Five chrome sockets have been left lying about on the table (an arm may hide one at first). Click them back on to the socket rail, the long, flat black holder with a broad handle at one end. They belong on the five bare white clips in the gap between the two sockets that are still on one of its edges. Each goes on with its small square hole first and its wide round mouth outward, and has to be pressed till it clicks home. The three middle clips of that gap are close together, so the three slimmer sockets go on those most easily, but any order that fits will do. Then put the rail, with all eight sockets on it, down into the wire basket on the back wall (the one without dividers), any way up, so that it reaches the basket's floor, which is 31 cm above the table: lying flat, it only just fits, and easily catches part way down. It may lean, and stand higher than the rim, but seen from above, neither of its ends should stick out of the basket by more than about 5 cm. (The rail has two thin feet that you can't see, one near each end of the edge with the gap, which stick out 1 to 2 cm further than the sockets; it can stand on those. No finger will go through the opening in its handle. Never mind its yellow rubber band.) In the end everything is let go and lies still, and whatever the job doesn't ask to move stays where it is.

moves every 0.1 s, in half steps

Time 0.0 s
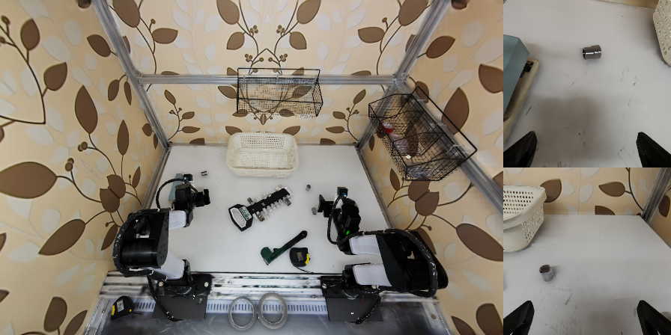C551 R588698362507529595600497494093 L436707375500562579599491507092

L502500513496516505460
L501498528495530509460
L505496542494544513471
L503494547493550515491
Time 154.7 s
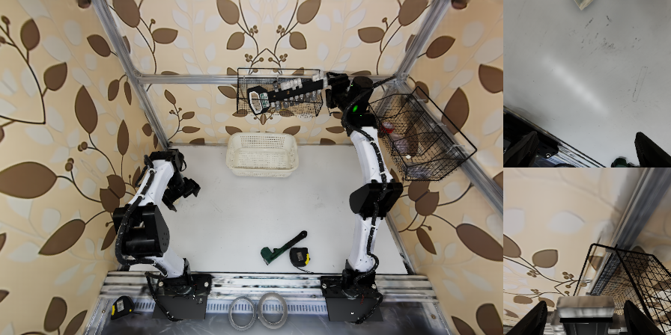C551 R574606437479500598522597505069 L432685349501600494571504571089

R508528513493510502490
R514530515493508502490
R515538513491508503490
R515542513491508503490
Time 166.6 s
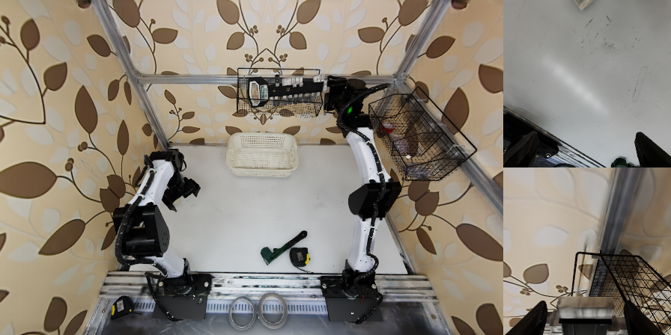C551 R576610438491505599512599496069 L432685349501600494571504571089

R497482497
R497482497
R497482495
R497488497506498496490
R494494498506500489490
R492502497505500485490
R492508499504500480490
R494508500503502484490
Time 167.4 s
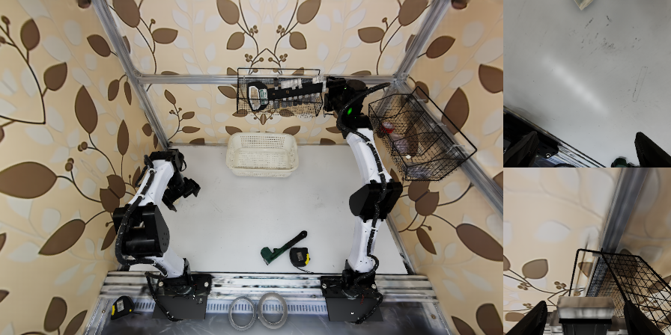C551 R575610437490504599518598498069 L432685349501600494571504571089

R495514503502502488490
R497520503501504492490
R498522506501504492490
R498526506498504493490
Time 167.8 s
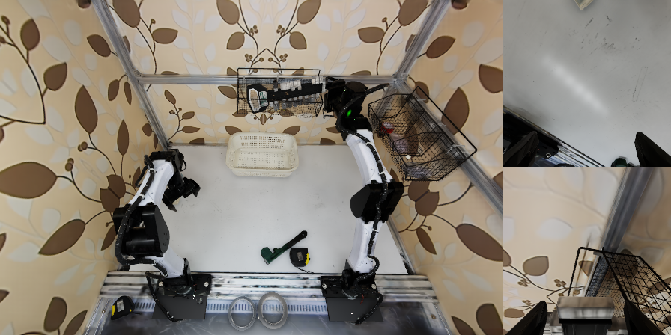C551 R575610437489502599520598500069 L432685349501600494571504571089

R497532508498504493490
R497534508496504492490
R499534510496504492490
R499534510494504494490
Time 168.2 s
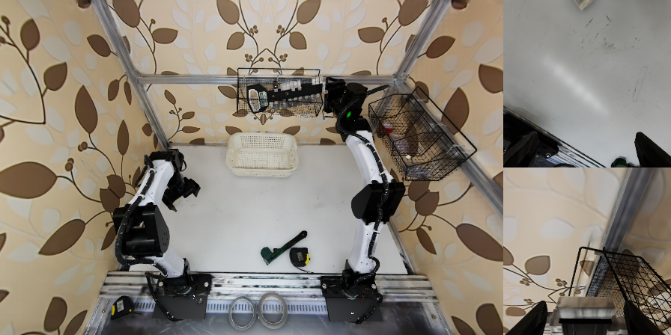C551 R575610436489500599520598502069 L432685349501600494571504571089

R499534510494504494490
R498534512494504494490
R498534512492504493490
R498534512492504493490
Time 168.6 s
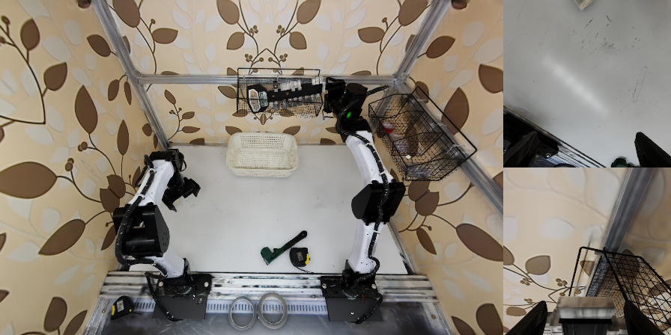C551 R575610436490500599520598502069 L432685349501600494571504571089

R502532511492504493490
R504532512492504493490
R504532512494504494490
R502530511494504494490
R502530511494502494490
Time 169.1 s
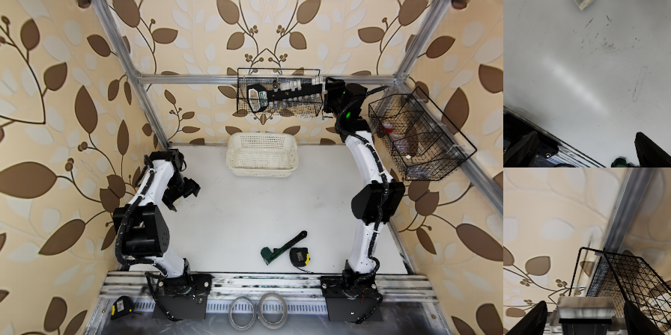C551 R575610436491500600520598502069 L432685349501600494571504571089

R503530509492502493490
R501530509494500494490
R499528508494500494490
R499528508494500494490
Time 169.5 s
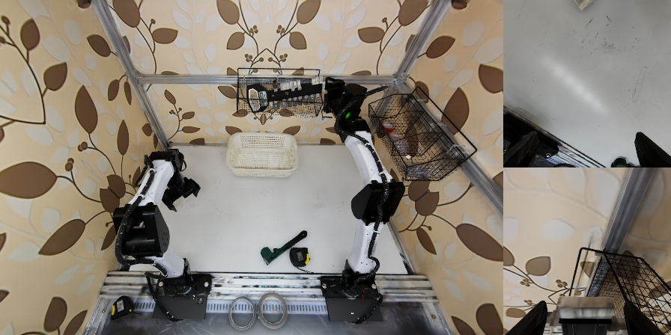C551 R575610437491499600520598503069 L432685349501600494571504571089

R499528508491500495490
R499528508491500495490
R499526508491500495490
R497526508491500495490
R497526508491500495490
R500526506491500495490
R500526506493500496490
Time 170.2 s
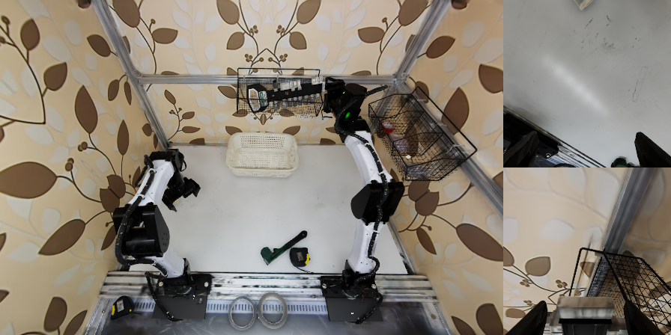C551 R575610437491499600520598503069 L432685349501600494571504571089

R500522506494500494490
R498522506496500494490
R498520506496500494490
R501520504495500496490
R501520504495500496490
R501520504495500496490
R499520504495500496490
R499520504495500496490
R499520504495500496490
R501520504495500496490
